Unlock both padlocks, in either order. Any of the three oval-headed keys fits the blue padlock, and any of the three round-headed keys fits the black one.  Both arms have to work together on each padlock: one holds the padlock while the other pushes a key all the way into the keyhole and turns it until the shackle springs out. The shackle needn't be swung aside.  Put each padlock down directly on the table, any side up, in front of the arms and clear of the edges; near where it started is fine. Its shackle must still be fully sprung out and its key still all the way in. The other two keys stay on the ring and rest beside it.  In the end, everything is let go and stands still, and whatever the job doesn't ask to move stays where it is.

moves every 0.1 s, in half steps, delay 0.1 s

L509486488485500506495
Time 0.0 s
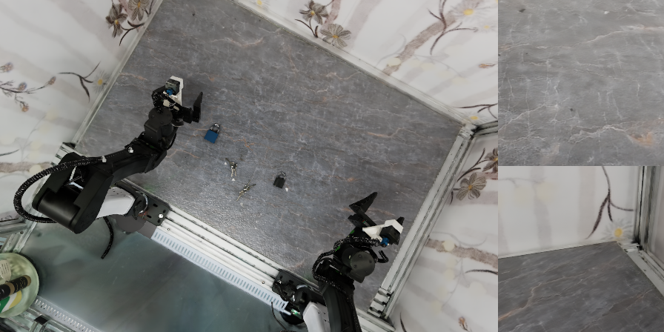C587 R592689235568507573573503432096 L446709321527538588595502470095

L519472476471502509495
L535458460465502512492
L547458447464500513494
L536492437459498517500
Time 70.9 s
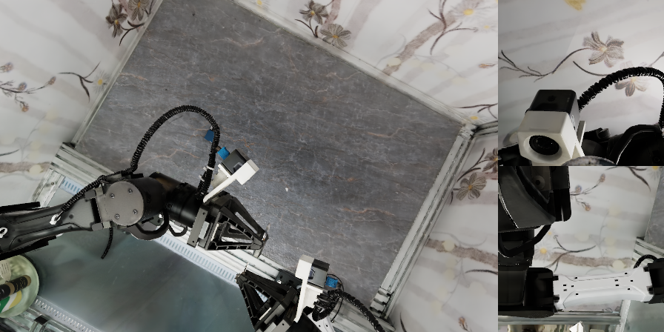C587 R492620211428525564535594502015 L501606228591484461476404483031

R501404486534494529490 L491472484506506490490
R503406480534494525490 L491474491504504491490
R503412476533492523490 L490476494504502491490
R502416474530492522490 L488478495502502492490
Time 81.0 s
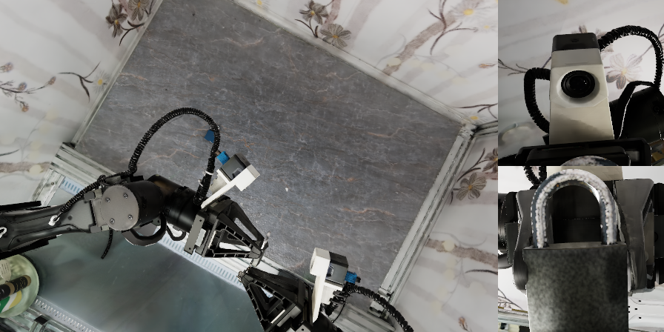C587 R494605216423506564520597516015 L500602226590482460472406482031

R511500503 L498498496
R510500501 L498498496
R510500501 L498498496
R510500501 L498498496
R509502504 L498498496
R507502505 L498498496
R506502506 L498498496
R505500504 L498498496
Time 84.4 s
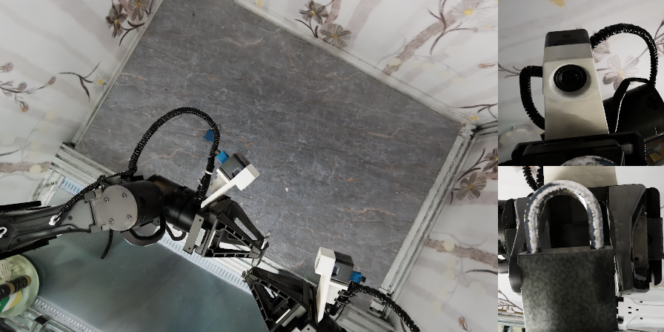C587 R496604217424506564520597515015 L500602226590481460471406482031

R504500512 L500504496
R504500512 L500504496
R503500510 L498502496
R503498510
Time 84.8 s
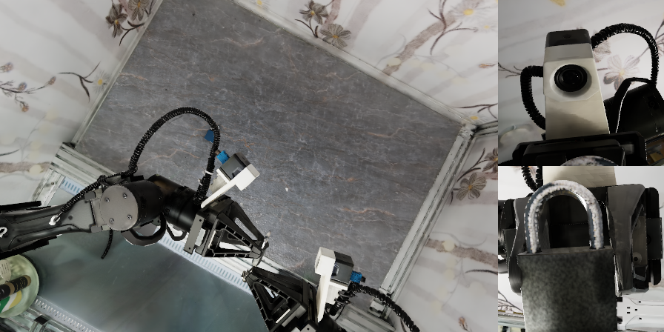C587 R496605217424506564520597514015 L500602226590481460472406482031

R503498510
R503498510
R503498510
R503498510
R503498510
R499500503
R496500497
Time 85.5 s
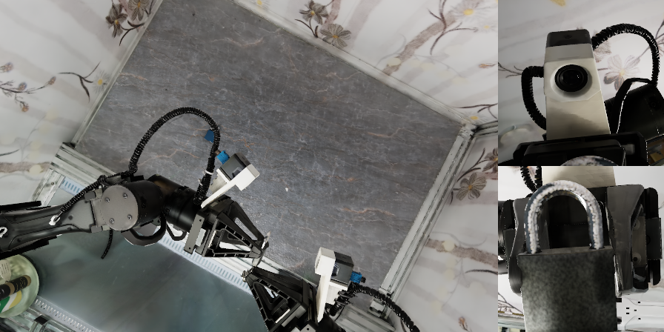C587 R496605217424506565520597514015 L500602226590481460472406482031

R497502495
R497500495507496512490
R497498495512490526490
R495496496511490524490
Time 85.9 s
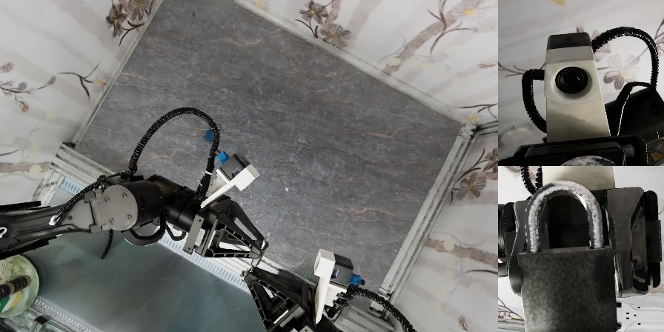C587 R496605217425503566518597516015 L500603226590481460472406481031

R495488496508490519490 L498494496
R494484497497496499490 L496492497
R495488496493500483490 L496494497
R496490497489504472490 L498494496
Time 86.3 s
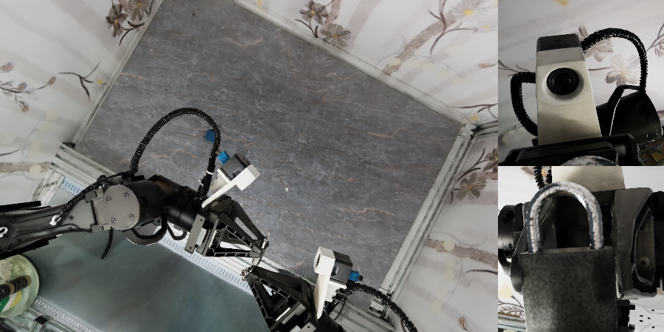C587 R496604216424502565516598515015 L500602226589480460470406481031

R500498500487510464490
R505506504492510473490 L506510499498502505490
R508508507497508481490 L507514501498502508490
R509508509505500504490 L509514500498502508490
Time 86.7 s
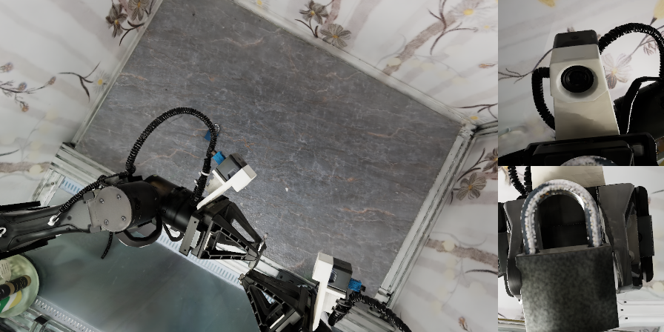C587 R495603216427516566529595510015 L499600226589478460468407480031

R510504510511496521490 L507512501498502508490
R508500511511496521490 L506510499498502505490
R503490510510496518490
R498482508507496512490 L495490496
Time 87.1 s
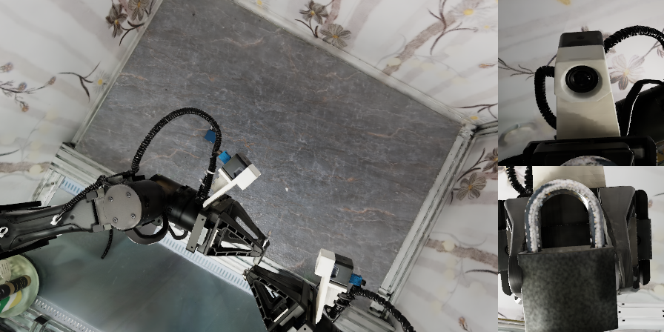C587 R496606217426511566525596512015 L500603227590482460473406481031

R498482508506498511490 L495490496
R499484507505498509490 L495492496
R499484507507498508490 L495492496
R499484507507498508490 L495492496
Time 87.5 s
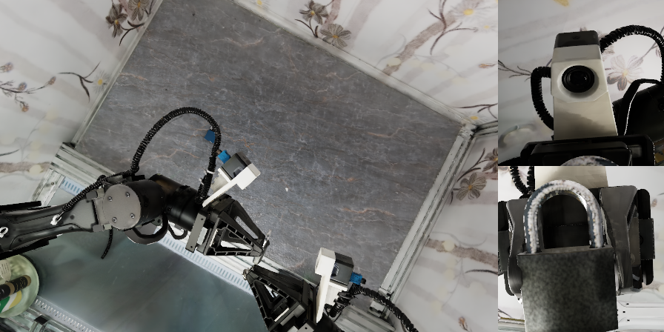C587 R496606217426510566524596512015 L500603227590481460472406481031

R499484507507498508490 L495494496
R499484507507498508490 L495494496
R499484507507498508490 L495494496
R499484507507498508490 L495494496
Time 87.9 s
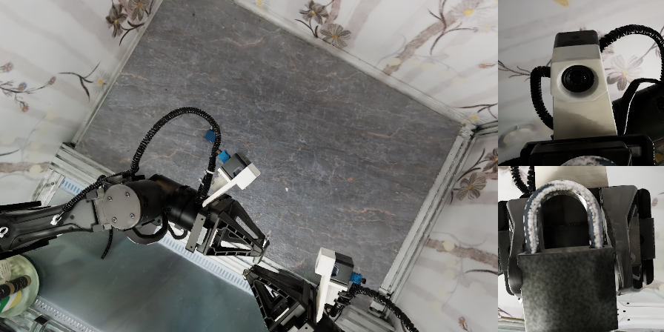C587 R496605217425510566524596512015 L500603227590481460472406481031

R499486507507500508490 L497494495
R499486507507500508490 L497494495
R499486507507500508490 L495494496
R499486507507500508490 L495494496
R499488507504502503490 L497494495
R500490509501502497490 L497494495
R501490511499504494490 L497494495
R503490514500506491490 L497496495
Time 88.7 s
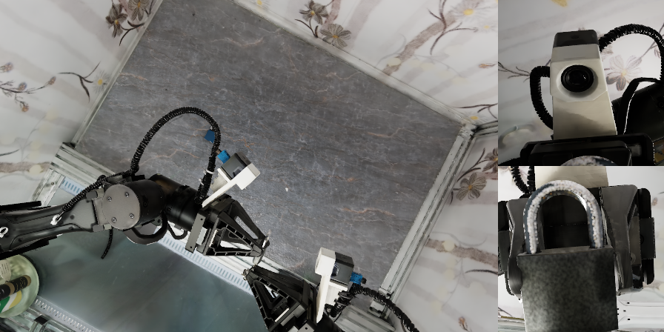C587 R496605217425512565525596511015 L500602227590480460471406481031

R504492516504504498490 L497498495
R506494519508502507490 L497500495
R507494521506502503490 L497500495
R506492524504504498490 L497500495
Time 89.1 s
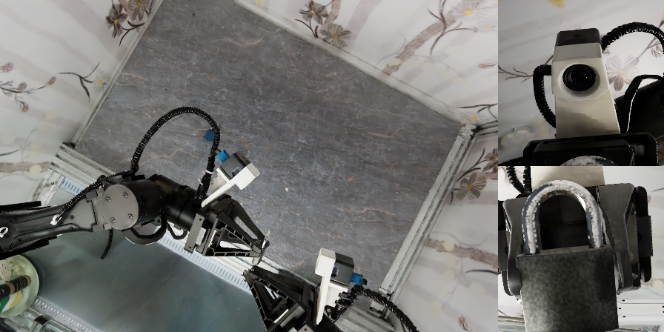C587 R496605217425513565526596511015 L500602227590480461471406481031

R506488524505504504490 L496498493
R507488526507502510490 L496498493
R508488527507504505490 L497500490
R508488527504506498490 L497500490
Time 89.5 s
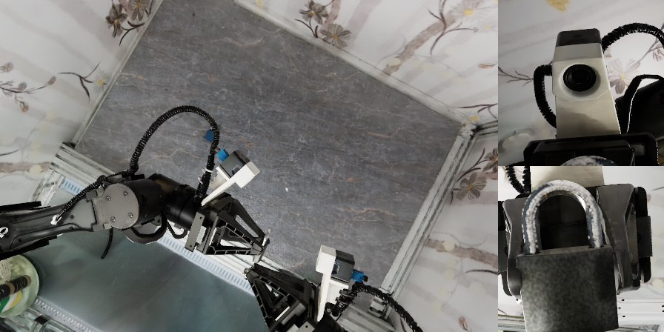C587 R496605218425513564526596511015 L500602228590480462471406481031

R506488524504506500490 L495498487499506503490
R508488523506506503490 L495498487499506503490
R507490521507506505490 L495502487499506503490
R506490519507506505490 L495502487499506503490
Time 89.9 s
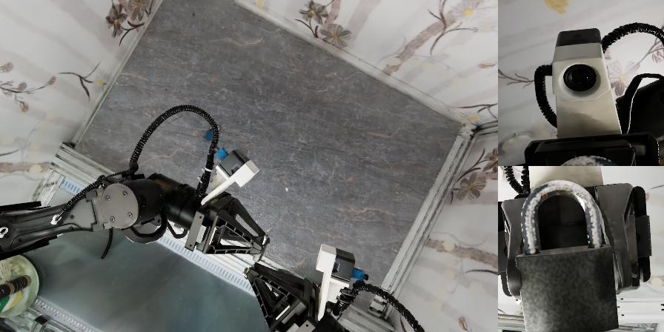C587 R496604218425515564527596510015 L500602228590480462471406480031

R506490519507506505490 L495500487499506503490
R506490519507506505490 L497500486499506503490
R506490519507506505490 L497502486499506503490
R506490519507506505490 L495500487499506503490
R506490519507506505490 L495500487499506503490
R506490519507506505490 L497502486499506503490
R506490519507506505490 L497502486499506503490
R506490519507506505490 L495500487499506503490
R506490519507506505490 L495500487499506503490
R506490519507506505490 L495500487499506503490
R506490519507506505490 L497500486499506503490
R506490519507506505490 L495500487499506503490
R506490519507506505490 L495500487499506503490
R498494505510502510490 L495502487499506503490
R490498490512496514490 L497502486499506503490
R485502476511496512490 L497500486499506503490
R480504468505494509490 L496498488
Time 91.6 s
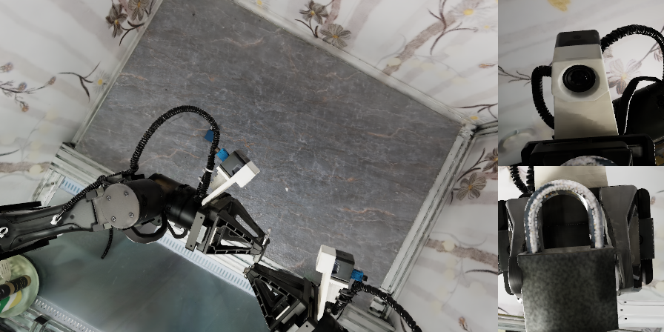C587 R496605217425510565525596514015 L500603226589481460471406481031

R481504465502494508490 L496496497
R483508464499494507490 L501496506
R496504468497488504490 L503496521499502503490
R507500471495480503490 L501492531502508504490
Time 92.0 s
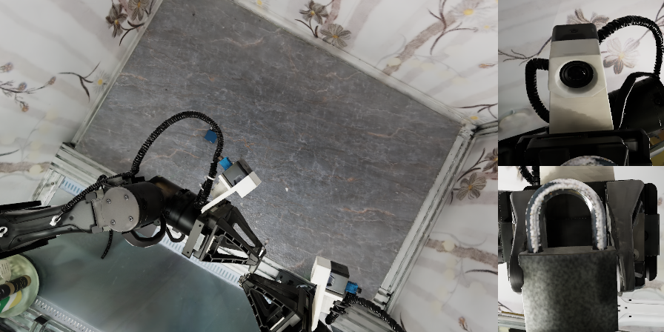C587 R495606213425508566524596515015 L499603223587482454471406482031

R517494477492474502490 L495492532506516503490
R521484472494470501490 L484490520508522502490
R510480460496470502490 L472482504508522498490
R507472451504472503490 L459476488509524495490
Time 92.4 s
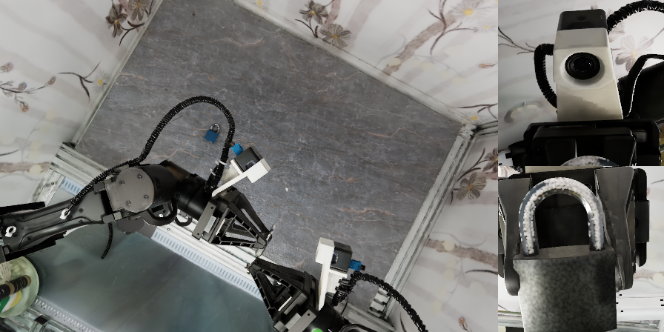C587 R497609219421515559524597508015 L502607229586487450476404483031

R508468452508478502490 L454474482510524493490
R514466463508484502490 L454476482511522492490
R512470471508486502490 L453480480511522494490
R483490457499470503490 L477478503507502492490
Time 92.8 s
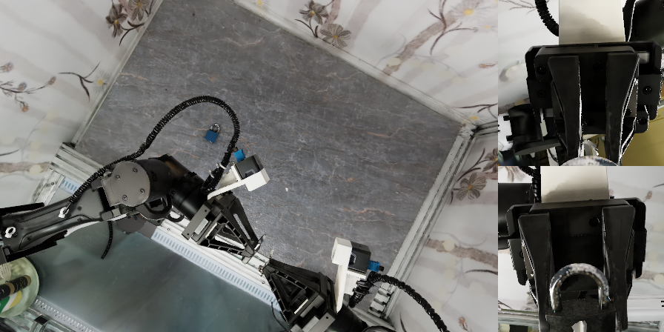C587 R504603220425512565525596512015 L494606222574491434474405484031

R471502450495462503490 L497482520501490493490
R469504446492458502490 L508486527499484494490
R468502440491458505490 L515486535497480495490
R463504436491458505490 L518486538497476495490
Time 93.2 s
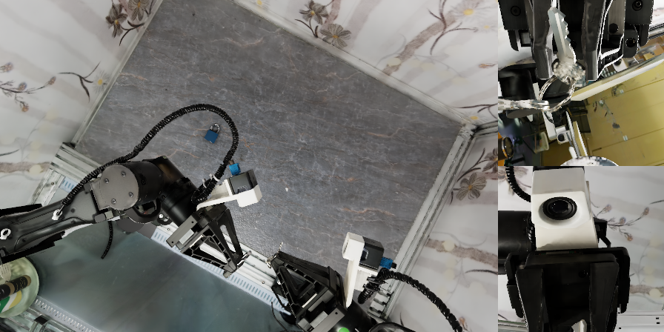C587 R506603224425513565527596512015 L490606219569492428472405484031

R459506429492460507490 L523486542497474495490
R461504428492460507490 L527486545495472496490
R462504430492462507490 L527486545495472496490
R462504430492462507490 L528486544494472494490
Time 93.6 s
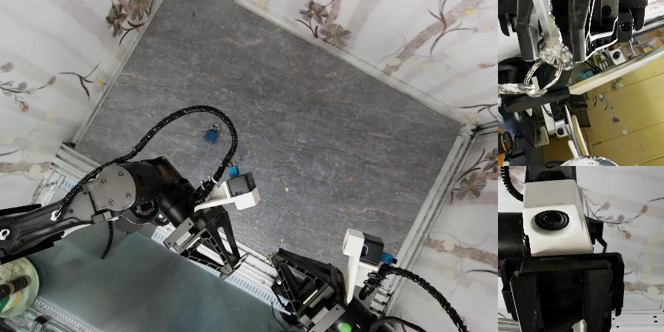C587 R505604223423514563527596512015 L490606219568492427471406484031

R465502435492464507490 L527486542494474494490
R470500446495468507490 L525486539495474496490
R474500460494472506490 L522488531495478496490
R479500470496478505490 L517490523498484496490
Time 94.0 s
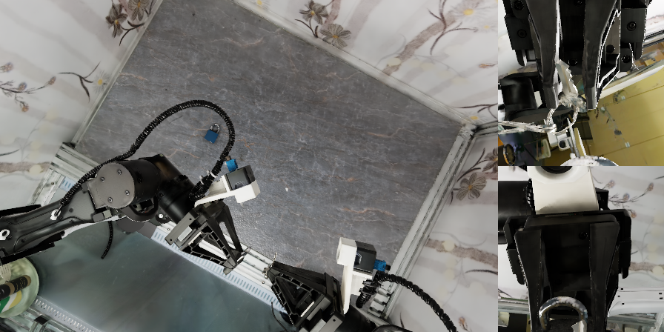C587 R503604218419513557525596512015 L492605222573490432472406483031

R484500479497482504490 L513492516498488496490
R488498486499486503490 L507494510499494498490
R491498491499492503490 L506498503
R496500497 L503500501
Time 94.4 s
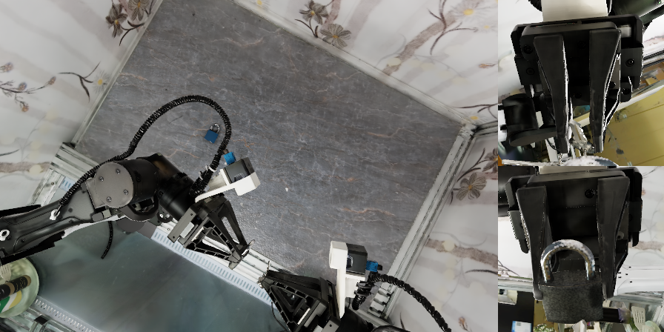C587 R501604215415513551522597513015 L493604224576489436471406482031

R498500501
R500500504 L503504501
R500500504 L502504499
R501500506
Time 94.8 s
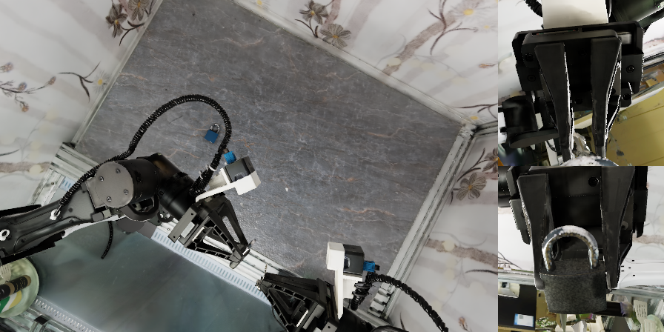C587 R501603214414513550522597513015 L493604224576489436472406482031

R503500505
R503500505
R502500504
R503500505
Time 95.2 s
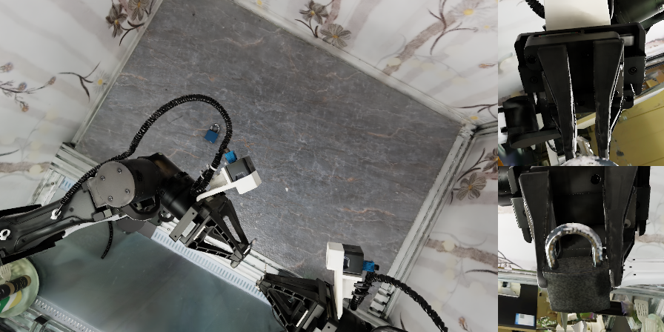C587 R500603214414513550522597513015 L493604224576489436472406482031

R503502505
R502500504
hold
hold
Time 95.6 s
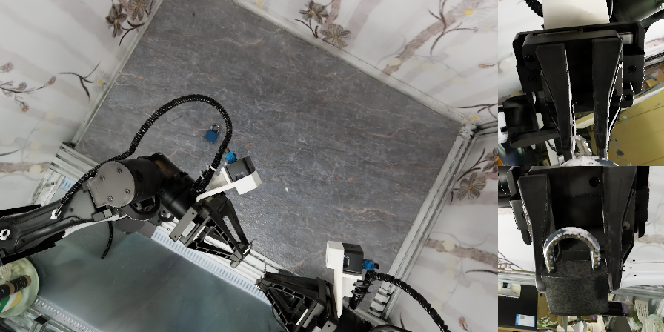C587 R501604215414513550521597512015 L493604224576489436472406482031

hold
hold
hold
R496502497507504508490 L506498506499496498490
R493504495512508514490 L512494514497492499490
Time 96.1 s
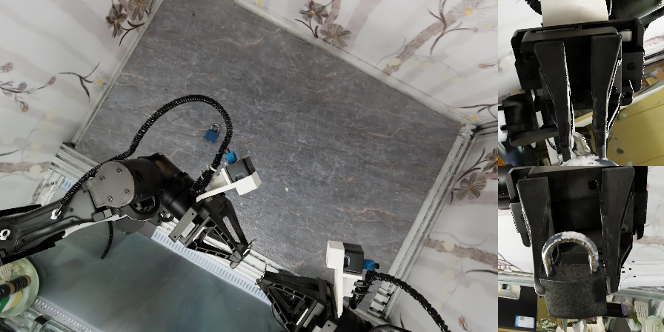C587 R501604215415512551521597512015 L493604224576489436471406482031

R485504485518510520490 L519490519495484496490
R483486477524512523490 L529488523493478495490
R481478481529518525490 L532488521491474496490
R484476491529522525490 L534490516491474496490
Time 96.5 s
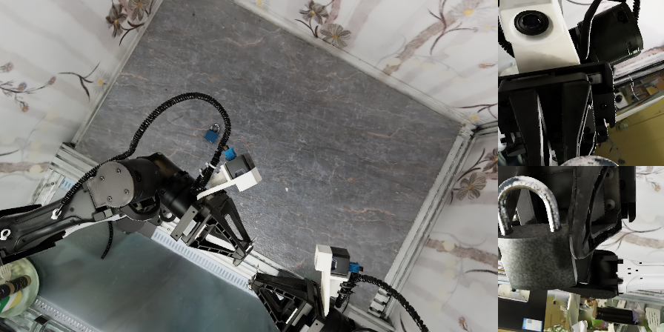C587 R496609211415502553513598517015 L495603226580487441471406482031

R494476501523522522490 L528492510492480498490
R501474515521526523490 L523496505492478498490
R502476517521526523490 L520500503492476498490
R501480511520520521490 L516502500493478499490
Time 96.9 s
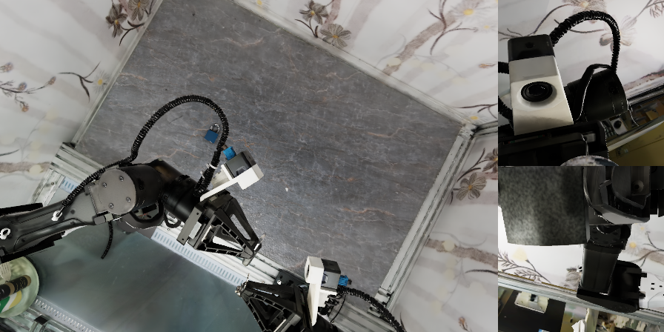C587 R493610210419490557506597525015 L498601225584483448470407482031

R508474514518518516490 L513506502493478499490
R515468519516518512490 L509510504492480502490
R513468516512514509490 L505512504494484501490
R510478518507510505490 L503512505495488503490
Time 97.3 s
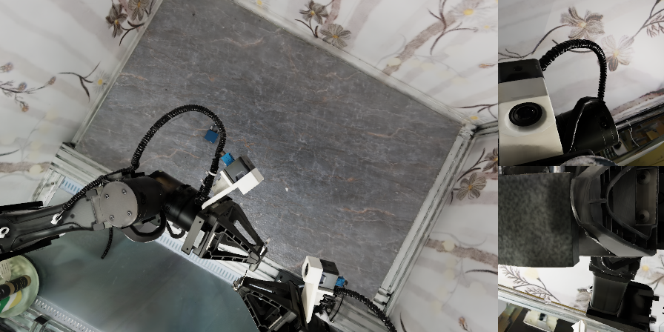C587 R493608211423483562503595530015 L499601225587481454469407481031

R507486512506506503490 L501512506496490505490
R504488507505504502490 L499510503497494504490
R504486500506502503490 L498510501497496504490
R506486499505502502490 L497508499
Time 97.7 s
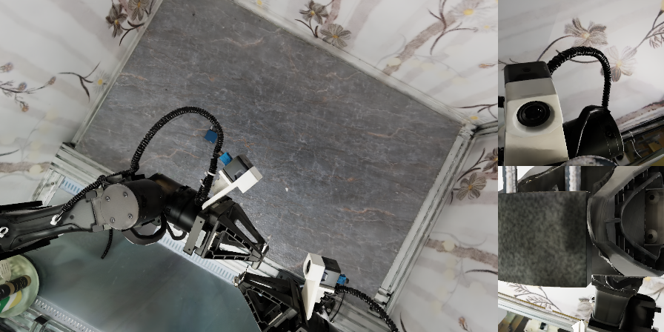C587 R493607213424482563503595531015 L500601225588481457470406481031

R504486500 L499508498
R504488498 L500506500
R503488496 L500504500
R503488496
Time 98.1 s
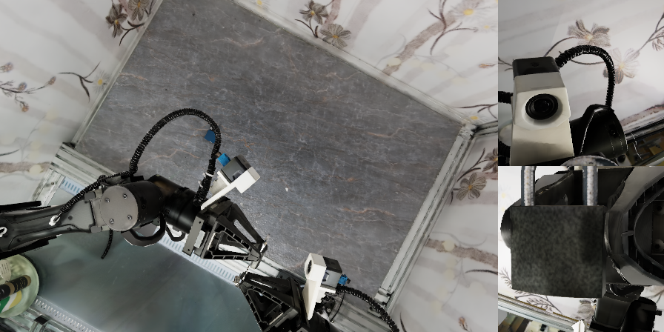C587 R493607213424482563503595531015 L500602225589481458472406482031

R504490498
R503492496
R501492497
R502494499
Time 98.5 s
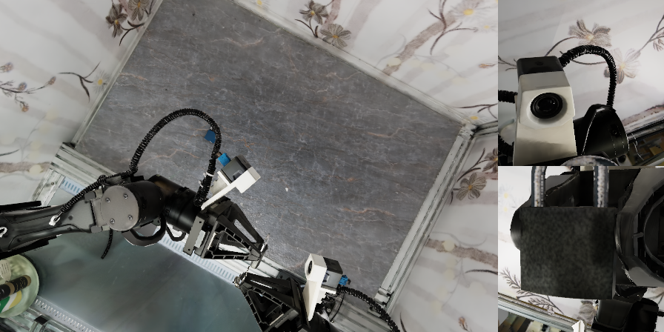C587 R493607213425481563503595532003 L500602225589481458472406482031

R502494499
hold
hold
R500500500
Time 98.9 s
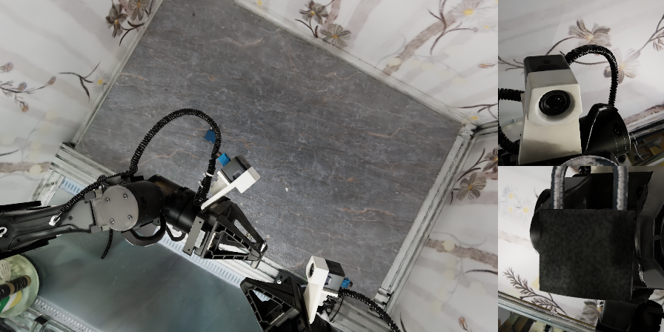C587 R494605213425480563502594533000 L499602225589481458472406482031

hold
hold
R499504503
R499506503
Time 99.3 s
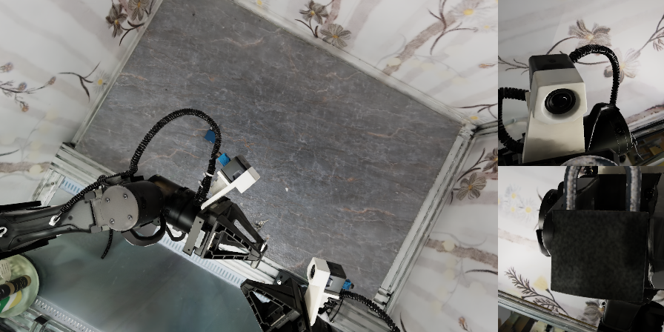C587 R494605212425479563502594534000 L499602225589481458472406482031

R499506503
R499506503
R498506501
R498506501
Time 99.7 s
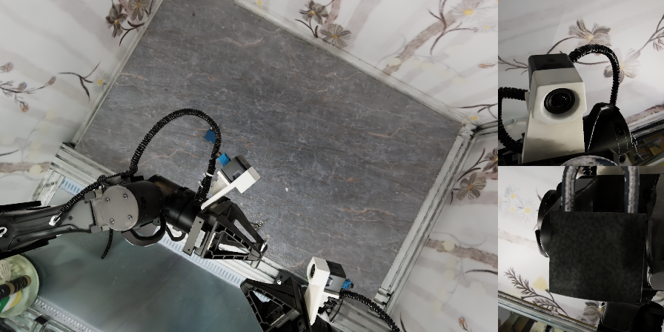C587 R494605213425479563502594534000 L499602225589481458472406482031

R500504500
hold
hold
hold
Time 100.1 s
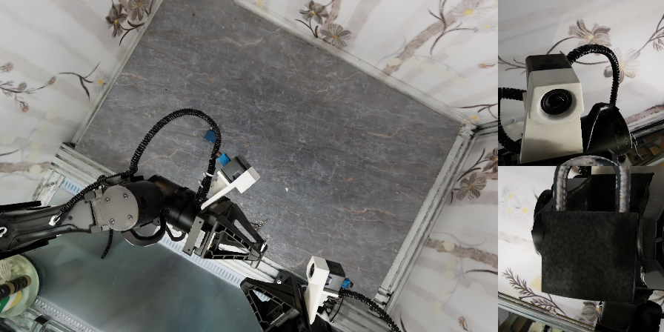C587 R494605213425480563503594533000 L499602225589481458472406482031

hold
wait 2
R510522493489504492514
R519544485476508481506
R527570483465510473505
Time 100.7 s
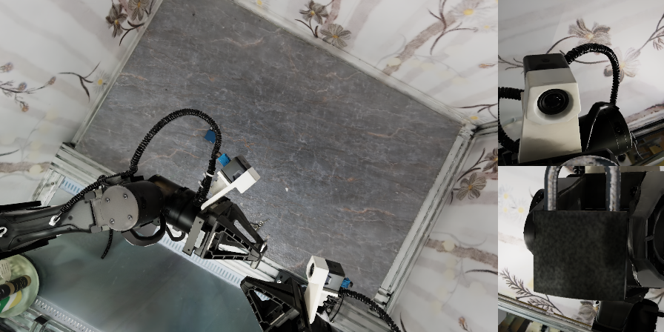C587 R494607213425485564506596528008 L499602225589481458472406482031

R528590485458512468500
R526608488455514467505
R519620494451514465500
R513600500462510473500
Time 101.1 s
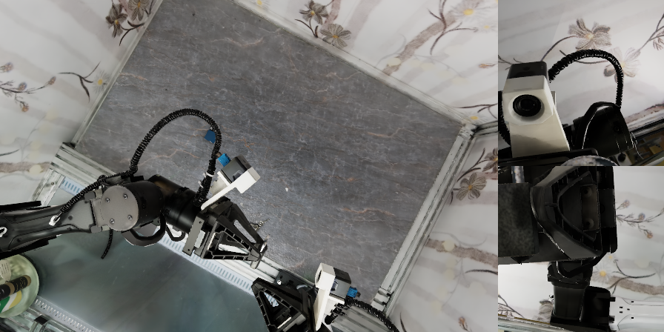C587 R499618210429508570520597510008 L499602225589481458472406482031

R512596498465510473500
R513596500467510472500
R511584499471508477500
R510590501469508476506
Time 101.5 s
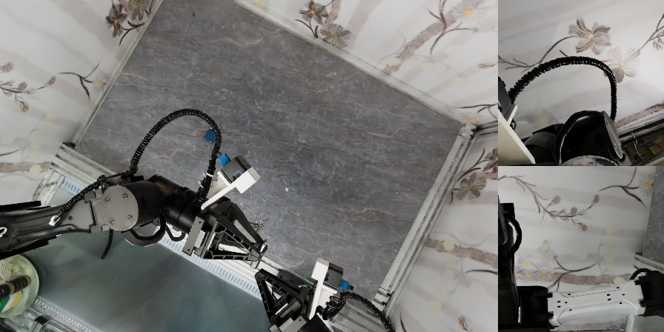C587 R501630209434527570532594493008 L499602225589481458472406482031

R508598502468510474506
R504592503470508478500
R505604504466510475500
R507612508463512474500
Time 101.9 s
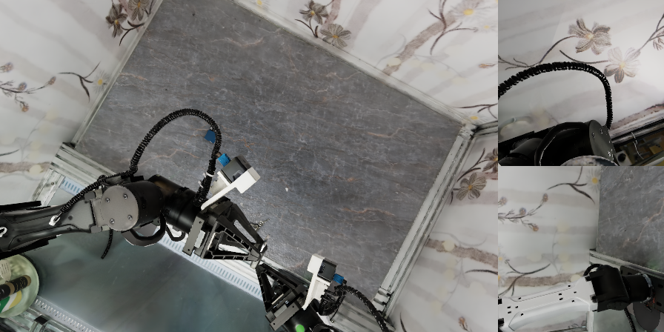C587 R502641209440542568542589481013 L499602225589481458472406482031

R506606506465510478500
R506610506464512476506
R506610503464512476506
R505602502468512479500
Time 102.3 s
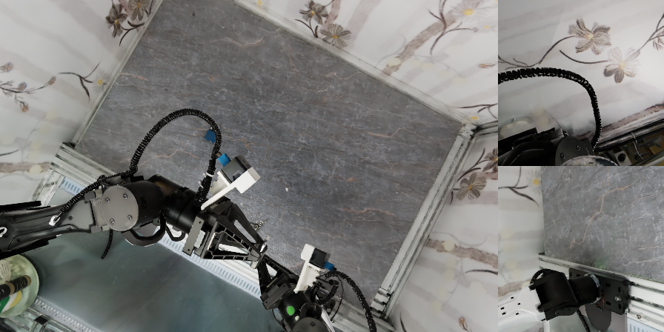C587 R502654210449559562551579467019 L499602225589481458472406482031

R505606502465514478500
R505608502464514476500
R505598502468512479500
R507604501464514476506
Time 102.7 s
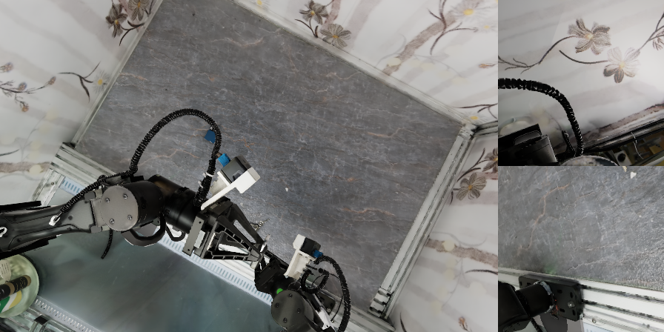C587 R501668212459573554557567453019 L499602225589481458471406482031

R508606498464514476506
R509594495468512479500
R510598493466514475500
R510602493465514473500
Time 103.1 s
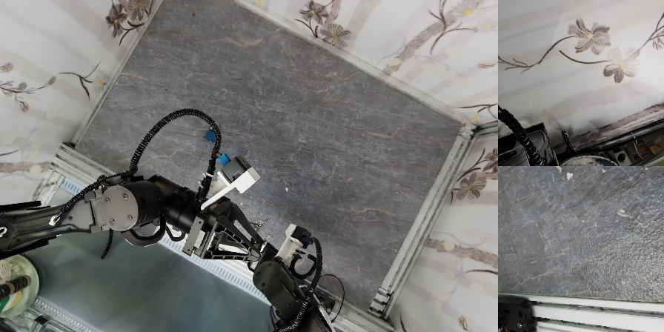C587 R501680214470584544561553441024 L499602225589481458471406482031

R510590490469512476500
R514596488465514473500
R514592488465514473500
R513580486469514476500
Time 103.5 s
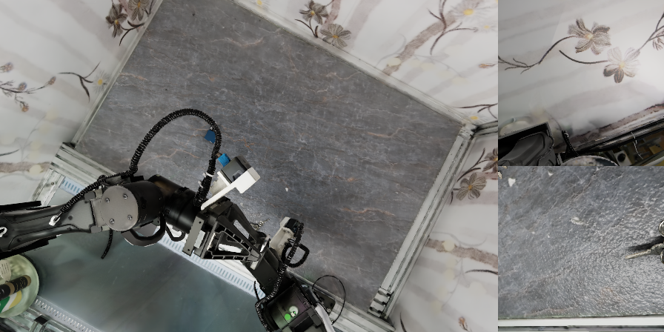C587 R500692215481593532564536432024 L499602225589481458471406482031

R516574482469512476500
R517560482471512477500
R517558482471512477500
R516546482475512479500
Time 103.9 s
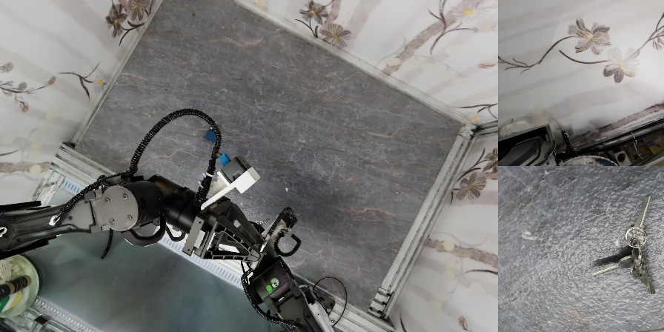C587 R500703215491598520564520426024 L499602225589481458471406482031

R517536482479510482500
R517528482481510481500
R518528479479510482500
R520528478479510482500
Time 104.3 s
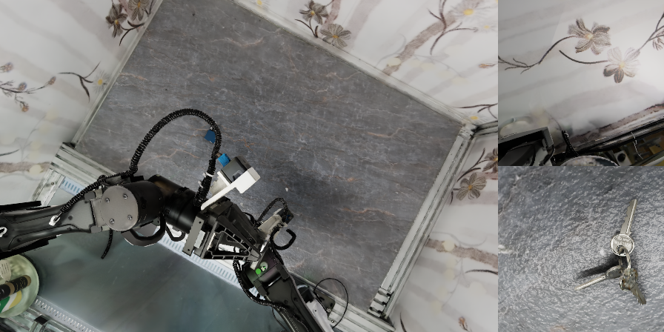C587 R500706216497599513563512423024 L499602225589481458471406482031

R522528474479510482500
R522528474479510482500
R522524474481508481500
R522518474484508484500
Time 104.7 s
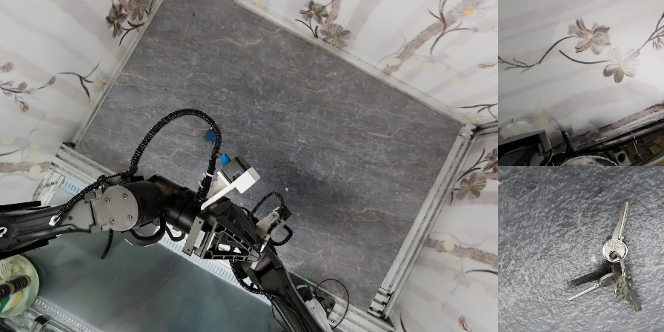C587 R500710216501600508562505422024 L499602225589481458471406482031

R522512474486506487500
R522510474489506488500
R522510474489506488500
R522510474489506488500
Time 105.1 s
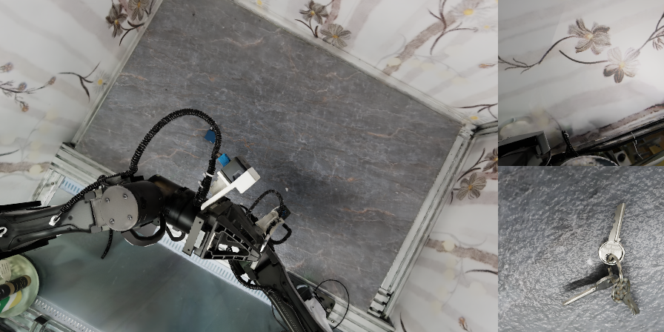C587 R500710216502600506561504421024 L499602225589481458471406482031

R519508476490504490500
R515506481493502492500
R509506488494502494500
R507506492
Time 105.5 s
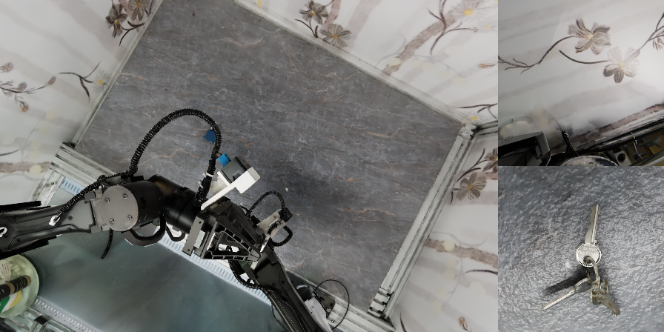C587 R502710213506600503560499420024 L499602225589481458471406482031

R504504495
R503502496
hold
hold
